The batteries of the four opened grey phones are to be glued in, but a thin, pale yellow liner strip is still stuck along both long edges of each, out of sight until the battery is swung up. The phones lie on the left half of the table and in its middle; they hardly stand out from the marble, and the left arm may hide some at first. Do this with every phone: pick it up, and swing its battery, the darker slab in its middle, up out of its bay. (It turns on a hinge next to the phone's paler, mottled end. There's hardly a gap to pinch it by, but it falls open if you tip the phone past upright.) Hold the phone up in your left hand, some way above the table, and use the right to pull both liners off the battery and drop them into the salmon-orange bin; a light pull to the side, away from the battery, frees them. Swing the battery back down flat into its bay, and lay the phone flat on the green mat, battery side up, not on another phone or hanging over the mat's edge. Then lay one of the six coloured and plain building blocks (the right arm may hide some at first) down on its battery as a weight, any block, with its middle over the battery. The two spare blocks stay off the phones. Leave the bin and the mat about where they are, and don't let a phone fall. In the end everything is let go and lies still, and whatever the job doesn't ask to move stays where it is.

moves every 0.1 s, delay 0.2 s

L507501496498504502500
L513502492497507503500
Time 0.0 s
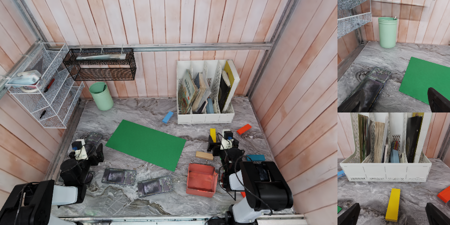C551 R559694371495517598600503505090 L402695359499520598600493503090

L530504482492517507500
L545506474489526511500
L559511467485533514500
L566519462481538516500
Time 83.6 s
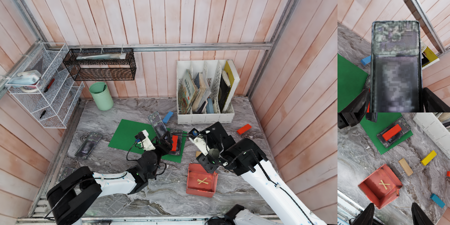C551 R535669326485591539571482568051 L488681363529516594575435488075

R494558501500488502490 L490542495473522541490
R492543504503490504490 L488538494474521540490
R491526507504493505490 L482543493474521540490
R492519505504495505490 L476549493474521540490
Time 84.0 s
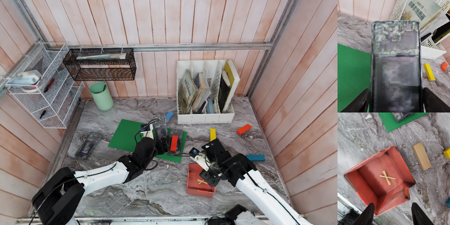C551 R537691323486594531563484576051 L486689365535549580592464482075

R494512503503496504516 L472560494476518536490
R495509501501497504516 L469571493478515533490
R496507499500497503512 L473567490481511526490
R498506498499498503500 L480552492486508520490
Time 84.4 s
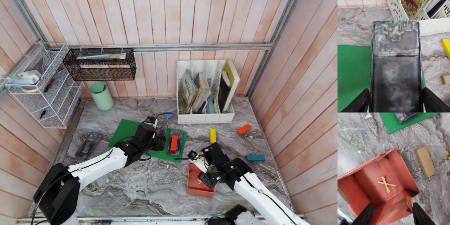C551 R535695325483592534562483577065 L480696367529572564595488470075

R499507496499498502500 L489531496492505512490
R499507496498498502500 L495518500496502507490
R499507495498498501500 L496514501498500505490
R499505496 L496514501498499505490
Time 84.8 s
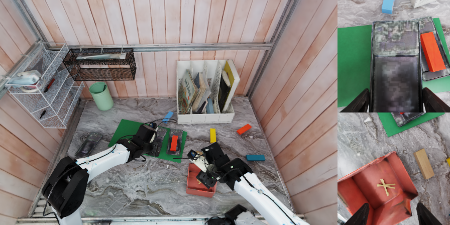C551 R535695325482592535562483577065 L476705364524581554593498463075

R499503497 L495515501497498504490
L495515501497498504490
L495514500498498504490
L495510500498498503490
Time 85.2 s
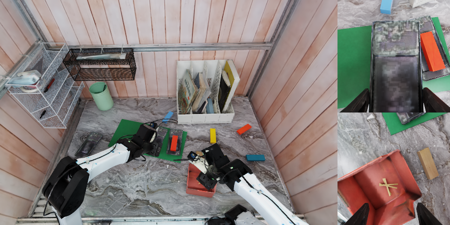C551 R535697324481592533561485578065 L476706365523582553592498462075

L496505500499498502490
L498501501
hold
hold
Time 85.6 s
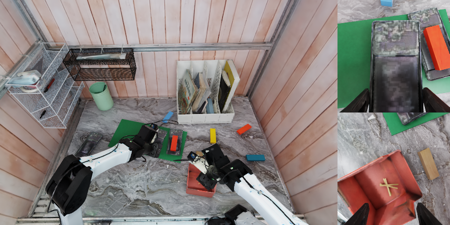C551 R535697324481592533561485578065 L475709364520583552593500463075

hold
hold
hold
R497496505500503501524 L494500502
R494492510501507501524 L488499505
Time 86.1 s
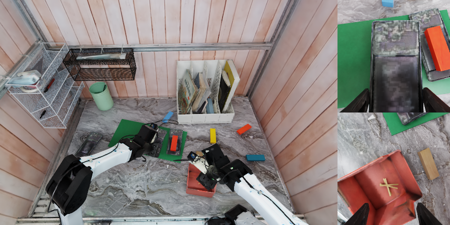C551 R535697324481592533561485578065 L475709365520583552593501463075

R485481526501517503513 L474497510
R476469541503526505500 L464495512
R466469559506535508500 L458494513
R463479566506541509500 L456492511501504500490
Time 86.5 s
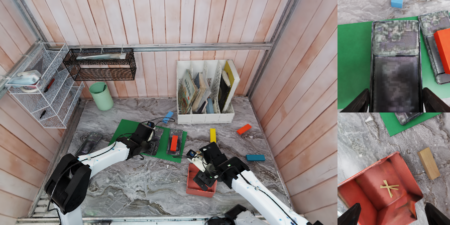C551 R531694329483593533568487572088 L468709369518583552594501467075

R463491571506545509500 L463489507501506499490
R461496574507547509500 L471486505502507499490
R461500574508546509500 L483485501502508498490
R461502573509546509500 L492486498502508498490
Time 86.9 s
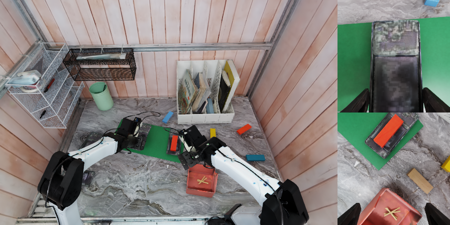C551 R519693348492592538590490542088 L451710375514584552595502470075

R467514564509540508500 L500488495501507498490
R472525555508534506500 L505488494501506498490
R481530541506526504500 L506488494502505497490
R484528535506521503500 L506487495502505497490
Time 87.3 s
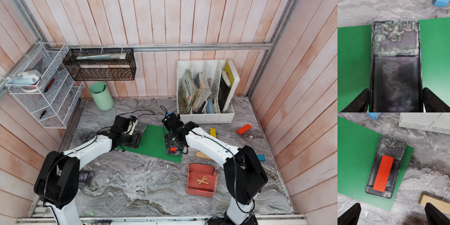C551 R507699368502590544600495506088 L448709376516584551595502468075

R488517526506515503500 L506487496503505497490
R490508522506511502500 L506487496503504498490
R494501515506507501500 L504489496502503498490
R496497512505505500500 L503494497
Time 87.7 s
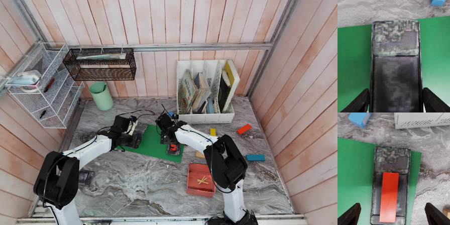C551 R504709375506590544599498490088 L449708376518584552594501466075

R498498509504504499500 L502500497
R499498507504503498500 L501504497
R499498507503503498500 L501503498
R499498507503503498500
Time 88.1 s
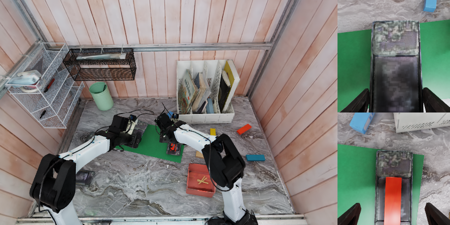C551 R503709376506589545599500488088 L449706375520583552593500464075

R499499505503502498500
R500500502
hold
hold
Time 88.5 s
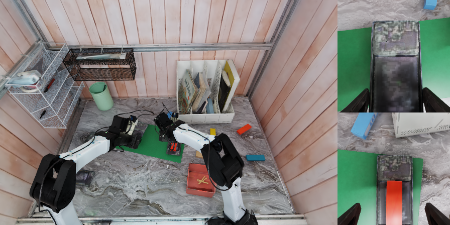C551 R503708378508588547599499486088 L449706375520583552593500464075

hold
hold
hold
hold
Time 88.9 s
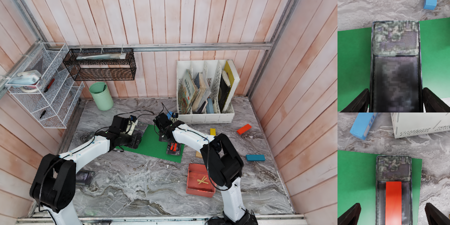C551 R503708378509587548599498485088 L449706375520583552593500464075

R500508499
R500516499
R500523498
R502527495
R503526495
R502520496
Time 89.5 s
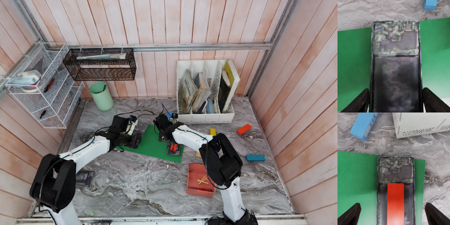C551 R502712378509587548599498485088 L449706375520583552593500464075

R501516497
R501514496
R502514496
R503515495
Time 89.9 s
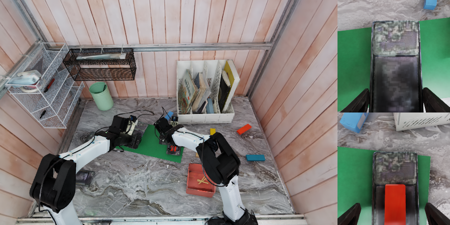C551 R502716378508587549599499485088 L449706375520583552593500464075

R503516495
R503514494
R503511495
R503508495
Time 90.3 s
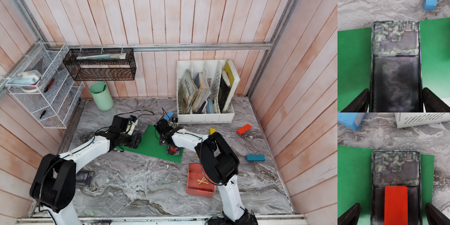C551 R502719378508587549599499485088 L449706375520583552593500464075

R503507495
R503507494
R503507494
R503506495
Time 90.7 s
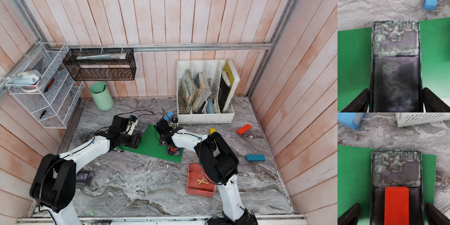C551 R502719378508587549599499485088 L449706375520583552593500464075

R502504496
R501502498
R500502498
R500502498
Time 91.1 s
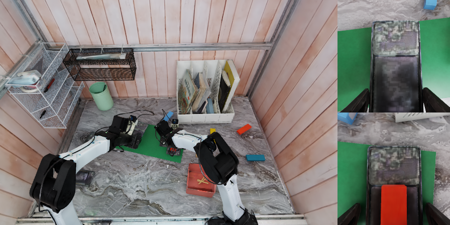C551 R503720377509587549599499485088 L449706375520583552593500464075

R501502498
R501502498
R500502498
R501502498
R501502498
R501502498
R501502498
R501502498
R501502498
R500502497
R500502496
R499501493
R498502490498501500500
R496501486498503500500
R495501482497503500500
R494502479497503500500
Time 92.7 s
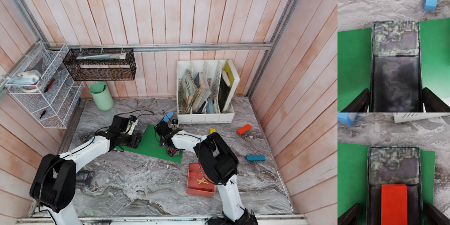C551 R503720377510586550599499483088 L449706375520583552593500464075

R495502478497504500500
R495502481496503500500
R495502480495502500500
R495502480495501501500
